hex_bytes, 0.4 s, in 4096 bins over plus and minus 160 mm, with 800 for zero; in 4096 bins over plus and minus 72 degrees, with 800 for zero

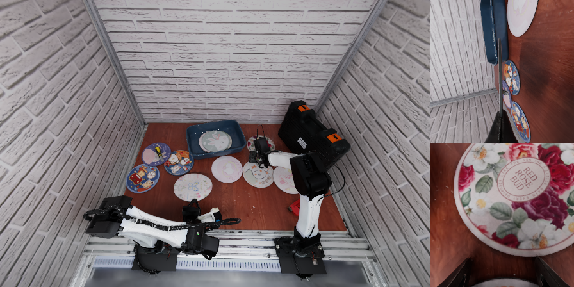R 262 872 590, 6 82 56, 99 0 -11, 70. L -84 727 267, 2 35 94, 0 94 -35, 2. Camera 886, 1 78 63, 100 -1 0

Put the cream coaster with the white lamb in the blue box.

6A084E7A37CB7A980F4499176FC92A8118A47E2FFF
